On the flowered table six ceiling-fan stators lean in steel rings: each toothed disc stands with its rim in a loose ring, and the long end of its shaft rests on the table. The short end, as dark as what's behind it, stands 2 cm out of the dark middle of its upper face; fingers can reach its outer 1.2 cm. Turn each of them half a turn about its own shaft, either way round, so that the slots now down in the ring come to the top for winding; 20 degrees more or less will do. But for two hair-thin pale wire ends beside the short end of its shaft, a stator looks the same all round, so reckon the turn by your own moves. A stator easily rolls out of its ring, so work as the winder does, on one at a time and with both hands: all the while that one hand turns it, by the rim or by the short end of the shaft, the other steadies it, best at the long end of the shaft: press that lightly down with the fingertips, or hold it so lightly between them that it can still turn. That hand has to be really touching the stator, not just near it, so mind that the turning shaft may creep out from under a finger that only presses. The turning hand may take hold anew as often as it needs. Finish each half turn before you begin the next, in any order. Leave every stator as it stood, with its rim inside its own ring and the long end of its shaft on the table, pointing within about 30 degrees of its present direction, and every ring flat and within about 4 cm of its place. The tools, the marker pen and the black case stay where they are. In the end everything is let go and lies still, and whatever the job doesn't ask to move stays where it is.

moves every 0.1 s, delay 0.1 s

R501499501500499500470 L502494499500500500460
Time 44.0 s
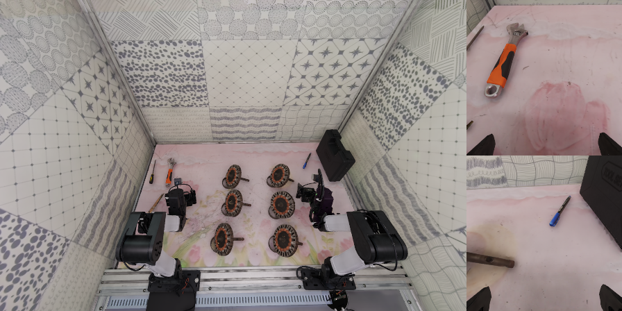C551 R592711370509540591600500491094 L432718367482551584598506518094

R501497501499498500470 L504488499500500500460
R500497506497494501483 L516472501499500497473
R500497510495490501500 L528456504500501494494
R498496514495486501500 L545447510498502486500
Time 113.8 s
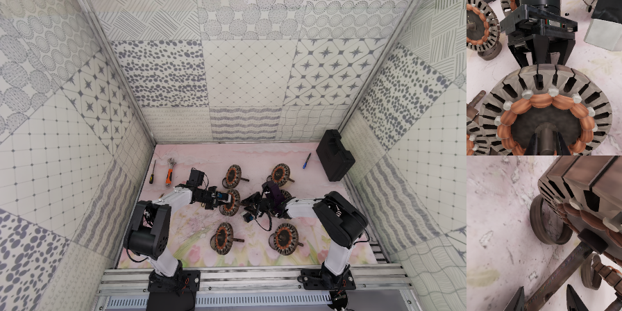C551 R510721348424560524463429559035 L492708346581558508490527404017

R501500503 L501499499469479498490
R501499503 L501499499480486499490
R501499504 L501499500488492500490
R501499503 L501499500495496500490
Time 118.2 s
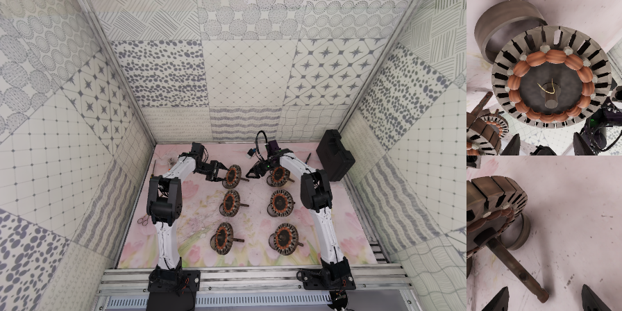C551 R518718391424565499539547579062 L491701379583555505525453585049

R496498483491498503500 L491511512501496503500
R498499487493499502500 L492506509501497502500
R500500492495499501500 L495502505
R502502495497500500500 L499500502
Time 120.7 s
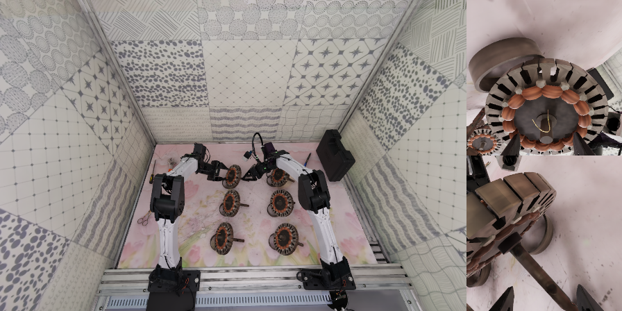C551 R512718386422561492535554576052 L492707384582557508523454586049

R497516499497500499495 L504505501501499500500
R498513499498500499495 L503505500
R498512498498500499495 L503506498
R498511498498500499495 L503506497
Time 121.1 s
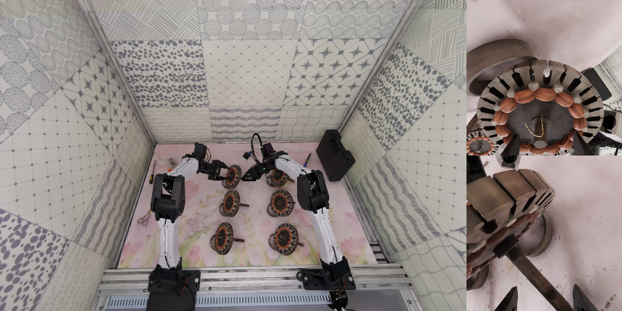C551 R511719386422562492535555576045 L493707385582556510522453585049

R498511498498500499495 L502507496
R498511498498499499495 L502504497
R498509498499499499495 L501502499
R498504499500499499495
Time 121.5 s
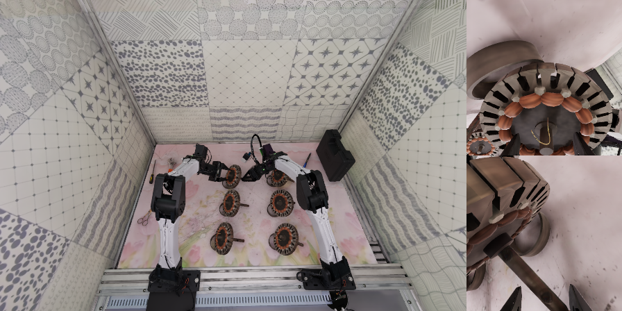C551 R511721385422562491535556575039 L493708384582557509522454586049

hold
hold
R499501500500500500508
hold
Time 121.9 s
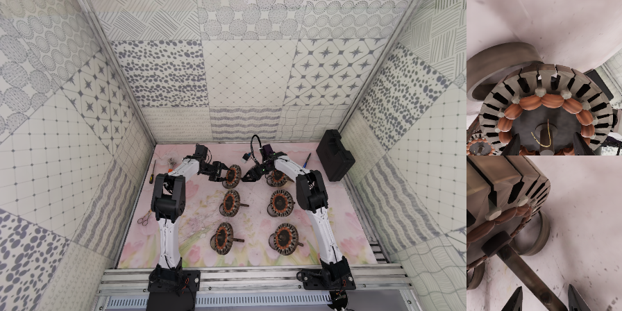C551 R511721385422562490535556575038 L493709384582557510522454586049

hold
L500499499501500500460
L500499499501500500460
L500498500501500500471
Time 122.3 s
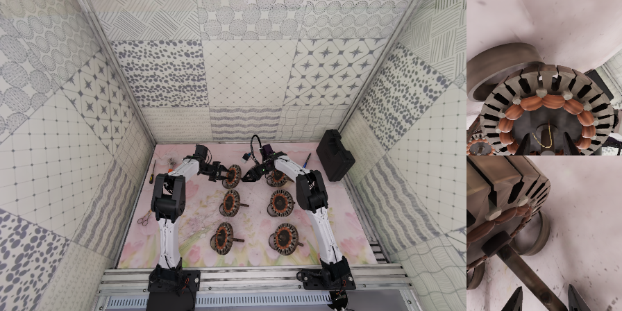C551 R511721385422562490535556575038 L493709384582557510522454586024

L500498499500500500484
L501497499512509502484
L502496499524517503484
L502496499543530506490
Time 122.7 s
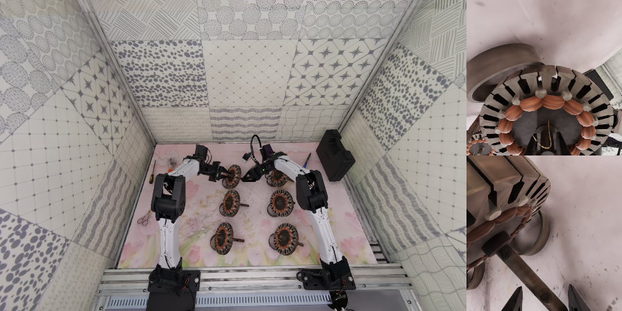C551 R511721385422562490535555576038 L493709384582557510523452584017

L502496499559540507490
L502497499569547509490
L503497499573551509490
L503497498575553509490
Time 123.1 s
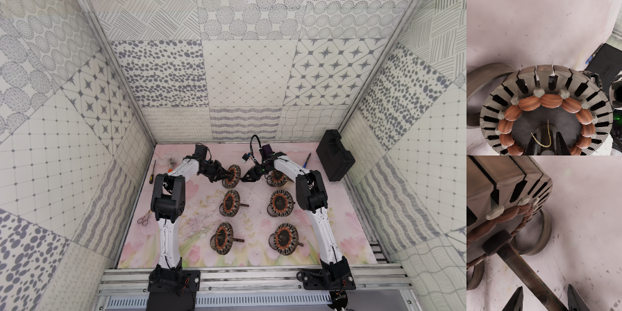C551 R511722385422562490535555576037 L493708385581557511548424544017

L504497498577554510490
R502500501 L504498497579556510490
R502500502 L504498497581557510490
R503499503 L505499497583559511490
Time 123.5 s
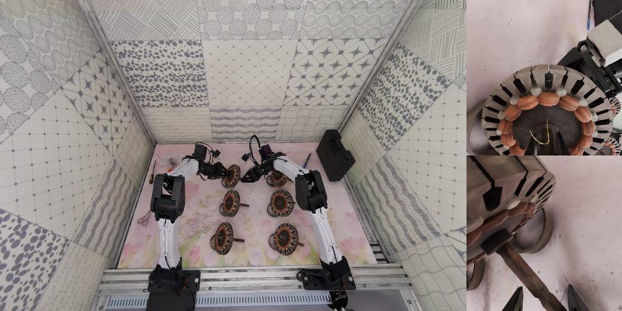C551 R510722385423562490535555576037 L493708385581557511558424471017

R503499503 L505499497585560511490
R503498503 L505499497586561511490
R504498503 L505500497588562512490
R504497503 L505500497590563512490
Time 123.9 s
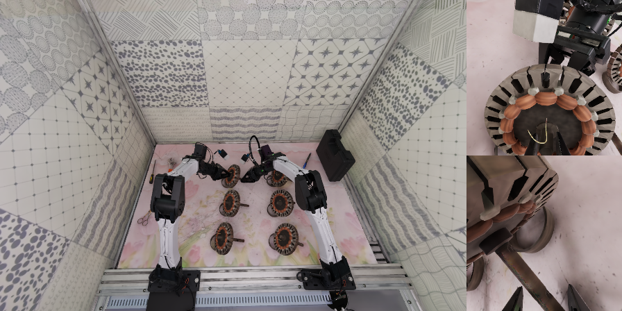C551 R510722384423563489534555576037 L493708385582557511536466413017

R504497503 L505500497592565512490
R502497502 L505500497583558511490
R501497501 L505500497573552510490
R501497501 L505500497555540507490
